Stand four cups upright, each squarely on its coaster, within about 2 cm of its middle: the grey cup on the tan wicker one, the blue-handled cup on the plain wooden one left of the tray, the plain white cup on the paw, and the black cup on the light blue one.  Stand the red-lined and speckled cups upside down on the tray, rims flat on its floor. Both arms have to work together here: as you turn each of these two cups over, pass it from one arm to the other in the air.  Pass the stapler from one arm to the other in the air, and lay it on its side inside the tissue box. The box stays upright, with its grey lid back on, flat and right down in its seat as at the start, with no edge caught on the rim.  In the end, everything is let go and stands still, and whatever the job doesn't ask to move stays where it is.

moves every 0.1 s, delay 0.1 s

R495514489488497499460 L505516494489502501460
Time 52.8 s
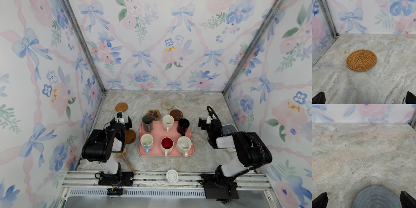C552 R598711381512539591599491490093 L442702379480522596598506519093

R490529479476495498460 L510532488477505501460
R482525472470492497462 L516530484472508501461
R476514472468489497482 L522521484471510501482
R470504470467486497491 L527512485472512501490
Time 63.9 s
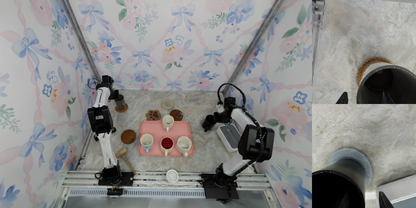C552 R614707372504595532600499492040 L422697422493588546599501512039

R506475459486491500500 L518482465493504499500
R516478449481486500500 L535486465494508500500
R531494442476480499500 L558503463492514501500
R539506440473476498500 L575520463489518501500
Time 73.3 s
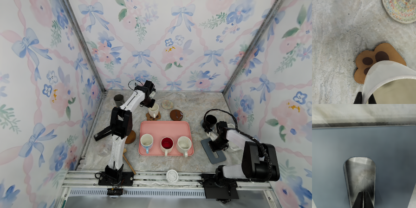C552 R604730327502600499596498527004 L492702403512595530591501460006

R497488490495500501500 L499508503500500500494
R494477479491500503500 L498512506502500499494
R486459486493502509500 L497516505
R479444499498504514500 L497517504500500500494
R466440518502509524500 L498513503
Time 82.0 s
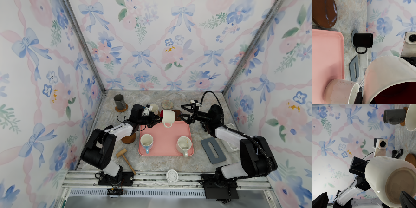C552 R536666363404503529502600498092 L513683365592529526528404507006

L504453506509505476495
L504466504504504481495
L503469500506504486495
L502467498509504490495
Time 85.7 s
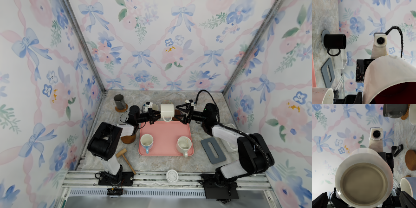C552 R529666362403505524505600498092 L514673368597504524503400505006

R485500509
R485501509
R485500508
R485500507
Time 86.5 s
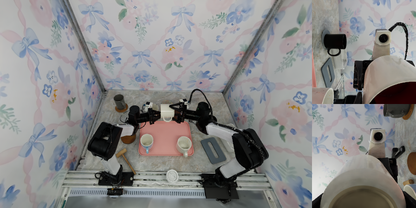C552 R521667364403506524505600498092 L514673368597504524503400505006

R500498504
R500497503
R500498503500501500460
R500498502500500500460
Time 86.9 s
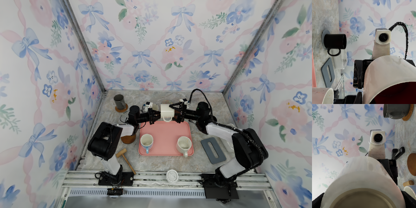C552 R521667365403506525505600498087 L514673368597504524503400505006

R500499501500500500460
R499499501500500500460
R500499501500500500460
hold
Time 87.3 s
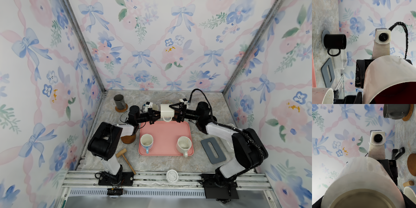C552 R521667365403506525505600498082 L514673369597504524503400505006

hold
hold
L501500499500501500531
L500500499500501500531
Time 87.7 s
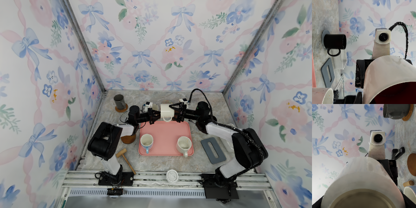C552 R521667365403506525506600497082 L514673369597504524503400505014

R500501499500500499490 L501501498500501500522
R500499497500499500490 L501503498
R509506493498498496490 L491504494498502501500
R519514489495497491490 L481504490498503501500
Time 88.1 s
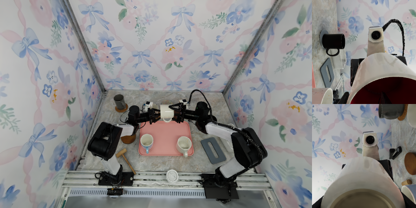C552 R520670366404509525507600494082 L514672368597503523502400503036

R519525486494496483490 L466511484494504502500
R519532486493496477490 L455512482492503503500
R513534485497494471490 L453511479492506505500
R509529483501491468490 L457518476490509508500
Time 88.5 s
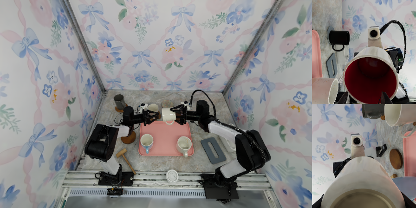C552 R525677364406526522524596487082 L503675366597506522504400508036

R507523485507488465490 L468522477490510509528
R506524486509486462490 L476519480492510509528
R504530488510485459490 L484511481495509508515
R506535490509486457490 L486508480496509507500
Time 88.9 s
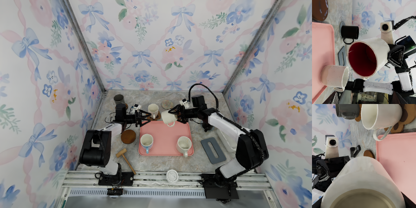C552 R526682365419555519555583498082 L492678364598515516513401509063

R508535492509487456490 L486507478496508507500
R508531495509487456490 L487506478496508506500
R508528497509488456490 L486509478495509507500
R509527499508489456490 L486511477494509507500
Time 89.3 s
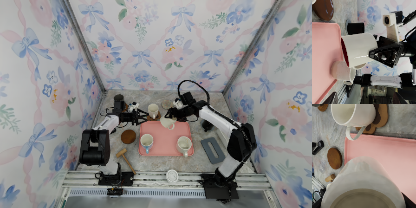C552 R525691365446583517584552515082 L488677364597522511522403501063

R507527501509491459490 L482512476495511510500
R504526504509492461490 L479511474497513512500
R499531505509493468490 L468515476501518518500
R495534507508494475490 L460518476505522523500
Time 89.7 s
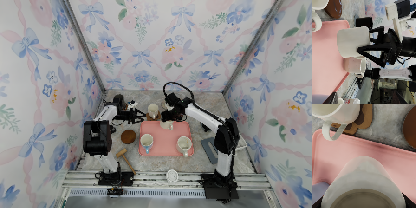C552 R522700368482596522595511530082 L481679364594534504534407490063

R501536501504497484490 L449523478509525528500
R506533497500499490490 L443526480512527532500
R507519497500500495490 L439527481511527534500
R507511497500501497490 L437528483509527535500
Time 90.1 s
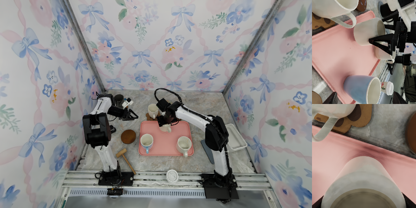C552 R521709368492597524594499534082 L467685366581558498554424465063

R506507497 L436528483506526536500
R506506496 L434528483505525537500
R507505495498501497490 L432527484504525537500
R507505495498501497490 L429527489504524537500
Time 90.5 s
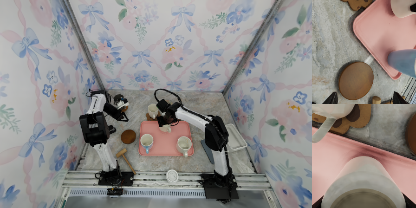C552 R521710368492597525594499534082 L449693367554584497566456439063

R506504495 L430524492505523537500
R506504495 L432522494506522536500
R504502496 L442518490505519532500
R503500498 L451514484503517527500
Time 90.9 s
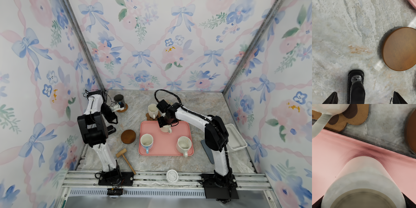C552 R522712367495597524594497534082 L427704369516599501560491420063

L466506479500513519500
L477503475497510513500
L488501476495506507500
L495500478494504504500
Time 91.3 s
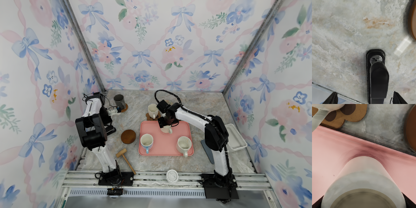C552 R523712367495597523594497534082 L419707367501600505552504414063

L499498481494502501500
L501498481494500500500
L503498480494499500500
L503498480494499499500
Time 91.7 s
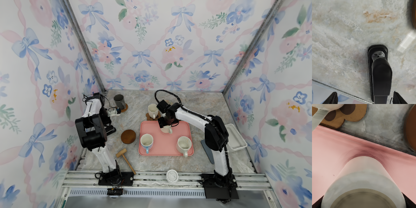C552 R523712367495597523594497534082 L417707366498600505549506413063

L503498481494499499500
L503499485494499499500
L503500489495499499500
L503501493497500499500
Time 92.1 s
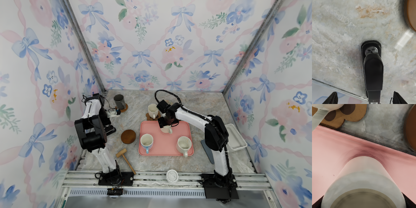C552 R523712367495597523594497534082 L417706363498600502549503413063

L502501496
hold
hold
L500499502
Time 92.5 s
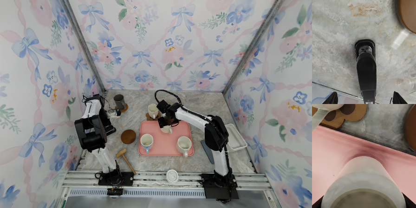C552 R523712367495597523594497534082 L418707361499600500549500413063

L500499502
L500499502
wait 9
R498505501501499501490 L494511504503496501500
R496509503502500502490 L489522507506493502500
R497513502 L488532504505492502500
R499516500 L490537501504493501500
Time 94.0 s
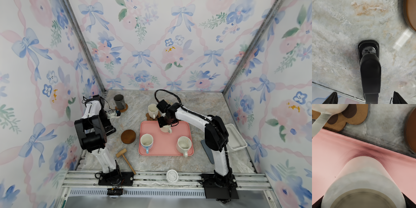C552 R522712368494597524594498533082 L417710362498600502551503414063

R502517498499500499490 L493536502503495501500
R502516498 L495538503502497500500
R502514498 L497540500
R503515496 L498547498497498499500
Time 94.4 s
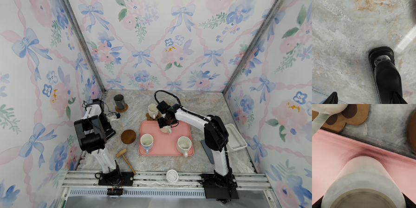C552 R522714368493597525594498533082 L416715361498600505554505416063

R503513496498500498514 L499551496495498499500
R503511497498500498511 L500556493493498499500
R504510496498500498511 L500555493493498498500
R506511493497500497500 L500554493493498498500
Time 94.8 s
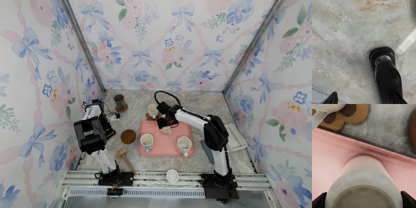C552 R522715368493597525594498533092 L416715361498600507555507417063

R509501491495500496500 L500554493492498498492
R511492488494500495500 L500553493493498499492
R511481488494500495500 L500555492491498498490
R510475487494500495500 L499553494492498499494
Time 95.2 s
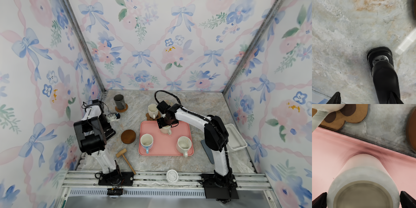C552 R522713367494597524594497534092 L416715360498600507555506417055

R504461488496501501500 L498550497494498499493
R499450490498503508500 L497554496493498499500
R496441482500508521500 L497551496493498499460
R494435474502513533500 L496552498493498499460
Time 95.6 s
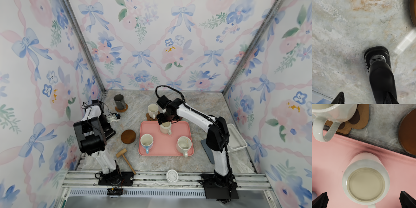C552 R520697367488596526595504531092 L417715359499600505555505416030

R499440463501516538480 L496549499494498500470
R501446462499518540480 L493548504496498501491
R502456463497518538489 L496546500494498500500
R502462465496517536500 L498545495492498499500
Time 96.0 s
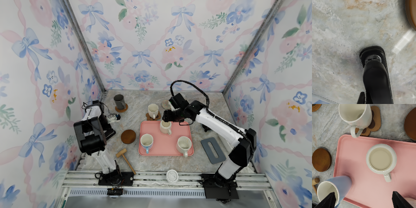C552 R523676355459584536591537516073 L417715358499600504555504416000

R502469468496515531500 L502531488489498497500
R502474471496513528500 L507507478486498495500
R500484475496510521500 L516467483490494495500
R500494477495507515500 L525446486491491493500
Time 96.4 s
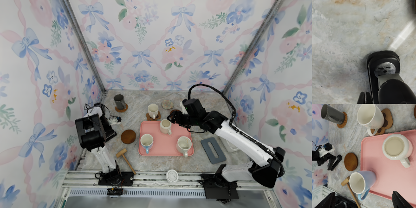C552 R526664345443570544578562502073 L418720356502600496556495417000

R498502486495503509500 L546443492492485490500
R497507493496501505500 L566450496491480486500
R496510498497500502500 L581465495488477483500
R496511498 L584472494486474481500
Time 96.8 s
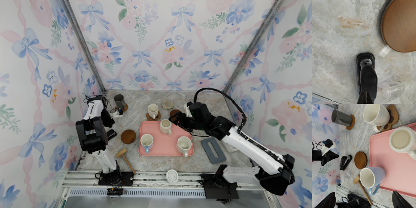C552 R526662342440566545573568498073 L433703359510599495565489425000

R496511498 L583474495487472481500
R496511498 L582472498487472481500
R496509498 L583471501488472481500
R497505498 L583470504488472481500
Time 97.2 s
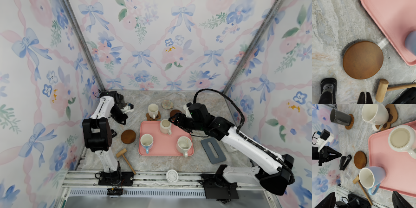C552 R526664342440567544573568497073 L455695360526596491575474440000

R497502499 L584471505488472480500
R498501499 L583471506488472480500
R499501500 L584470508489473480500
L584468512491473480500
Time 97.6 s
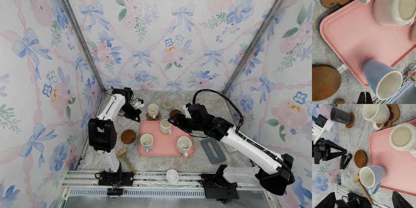C552 R525664341439566543573568497073 L480686361543590490581457461000

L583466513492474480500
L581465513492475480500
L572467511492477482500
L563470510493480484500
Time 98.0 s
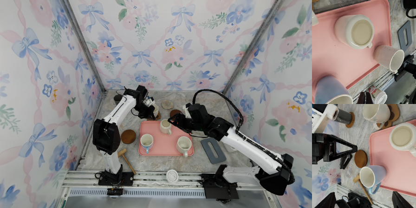C552 R525664341439566543573569497073 L504678361558581493579442483000

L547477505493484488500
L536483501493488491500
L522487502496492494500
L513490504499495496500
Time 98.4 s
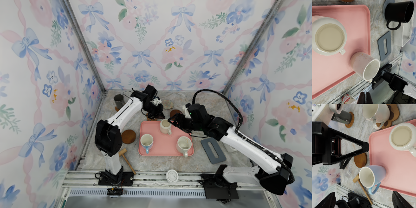C552 R525665341439567543573568497073 L518674360565575495576435501000

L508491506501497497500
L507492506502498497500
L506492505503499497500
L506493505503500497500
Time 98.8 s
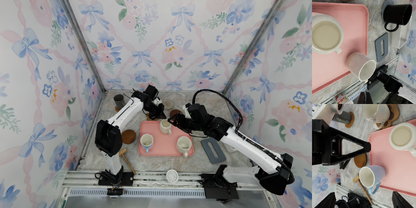C552 R525665341439567543573568497073 L519674361566575495575434504000

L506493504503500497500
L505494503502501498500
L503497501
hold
